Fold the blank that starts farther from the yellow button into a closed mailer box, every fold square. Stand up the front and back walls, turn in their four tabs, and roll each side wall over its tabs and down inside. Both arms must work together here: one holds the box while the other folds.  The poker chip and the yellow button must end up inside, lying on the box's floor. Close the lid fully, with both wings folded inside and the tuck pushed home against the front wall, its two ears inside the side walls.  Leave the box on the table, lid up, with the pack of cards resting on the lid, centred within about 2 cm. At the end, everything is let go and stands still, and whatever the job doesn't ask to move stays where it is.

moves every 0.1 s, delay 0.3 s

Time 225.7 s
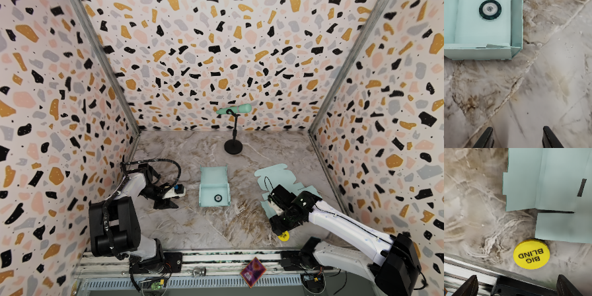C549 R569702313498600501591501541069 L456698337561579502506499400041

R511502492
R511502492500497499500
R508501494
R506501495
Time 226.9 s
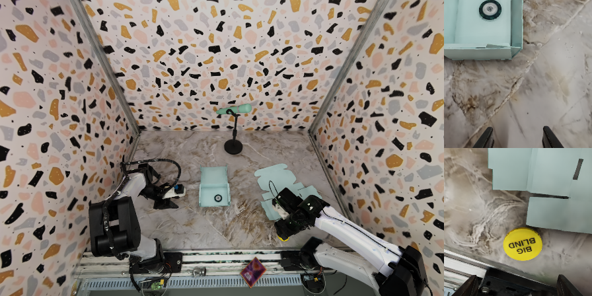C549 R574702310498600500590501543069 L456698337561579502506499400041

hold
hold
hold
R499509503500501500500
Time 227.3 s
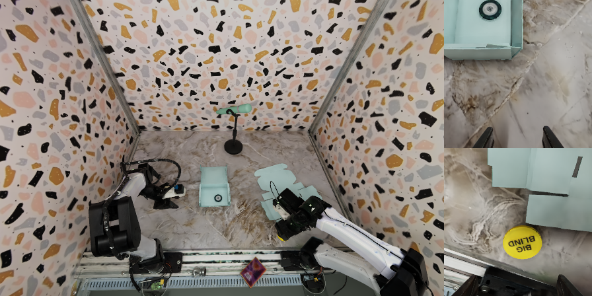C549 R574702310498600501590501543069 L456698337561579502506499400041

R499518505
R497526507500502501500
R495526510502503501500
R494517512503502503500
R493514511504502503500
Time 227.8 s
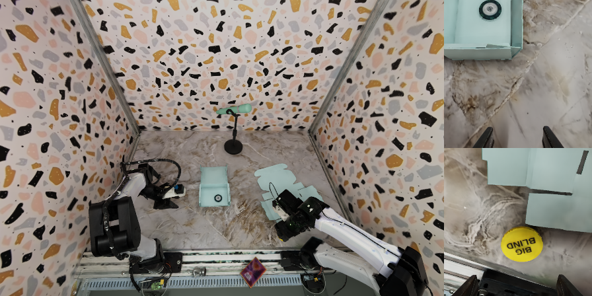C549 R575708309500600498591501542069 L456698337561579502506499400041

R493513510504502503500
R495515507503501502500
R496512506
R496509505502501502500
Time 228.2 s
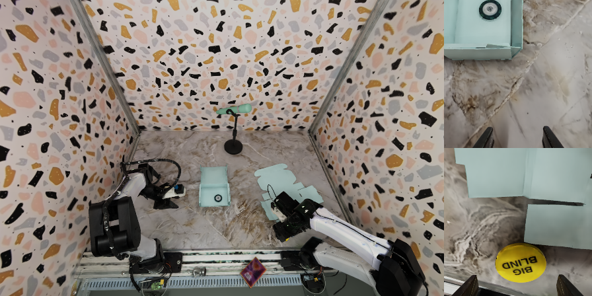C549 R574713310499600499591501542069 L456698337561579502506499400041

R497507503502501502500
R498506502
R500506500
R500506500
